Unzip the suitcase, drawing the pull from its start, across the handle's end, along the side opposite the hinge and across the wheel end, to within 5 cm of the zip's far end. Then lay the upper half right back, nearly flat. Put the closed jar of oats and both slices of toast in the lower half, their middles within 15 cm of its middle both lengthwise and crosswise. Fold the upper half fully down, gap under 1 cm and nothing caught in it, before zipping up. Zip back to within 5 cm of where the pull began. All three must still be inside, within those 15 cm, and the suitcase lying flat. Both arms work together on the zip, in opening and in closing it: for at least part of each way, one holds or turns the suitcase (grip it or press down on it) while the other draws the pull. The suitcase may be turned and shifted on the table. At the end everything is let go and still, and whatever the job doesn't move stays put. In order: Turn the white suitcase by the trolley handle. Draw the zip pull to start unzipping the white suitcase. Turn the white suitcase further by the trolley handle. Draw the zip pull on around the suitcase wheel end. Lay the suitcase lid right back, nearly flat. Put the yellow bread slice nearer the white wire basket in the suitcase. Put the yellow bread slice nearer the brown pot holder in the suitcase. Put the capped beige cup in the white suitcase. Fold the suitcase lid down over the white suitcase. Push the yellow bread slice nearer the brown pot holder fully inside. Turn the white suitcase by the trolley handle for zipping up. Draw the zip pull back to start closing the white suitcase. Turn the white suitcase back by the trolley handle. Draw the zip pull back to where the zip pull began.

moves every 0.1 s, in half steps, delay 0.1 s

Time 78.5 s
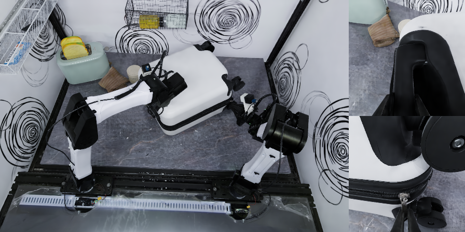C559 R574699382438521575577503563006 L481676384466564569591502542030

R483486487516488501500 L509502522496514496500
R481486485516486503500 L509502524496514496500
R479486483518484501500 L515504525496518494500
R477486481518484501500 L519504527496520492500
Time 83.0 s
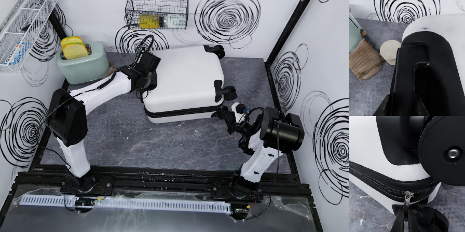C559 R562698371433513573574501567007 L474675408488564576599504512029

L514504495
L514504495
L514504495
L514504495
R500500500 L516504499498508496500
R498500500 L520506505496512496500
R496500498 L524506509496516496500
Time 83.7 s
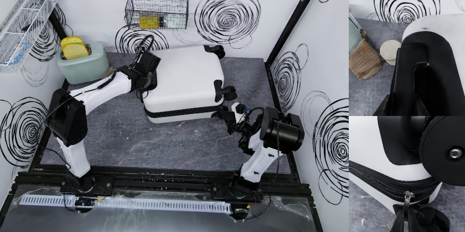C559 R562698371433513573574502567007 L474675408488564576599504512029

R496500498502502500500 L529506513496520496500
R494498500502504498500 L535506514494528496500
R492496500504506498500 L539508516492534498500
R488496501504508498500 L539510518492538498500
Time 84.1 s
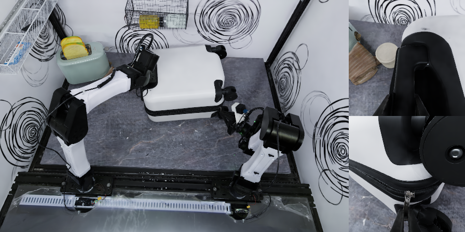C559 R561698371433513573574503568007 L475675411493564576600501508029

R486496503506510496500 L537510520492540500500
R484494505508510496500 L535510520492542502500
R482492507508512494500 L535512520490544504500
R478494505508512496500 L535512522490546504500
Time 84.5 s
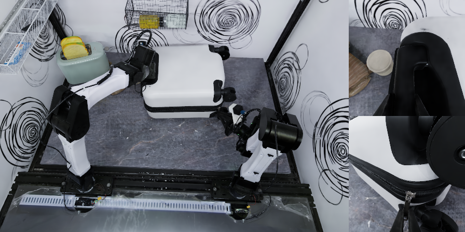C559 R558698369433513573574504567008 L476675417503564577600498498029

R476494503508512496506 L535514522490548506500
R472494501506510496500 L533512524490546508500
R472496503506508496500 L529514521492542508500
R482496507506510496500 L525514511492536510500
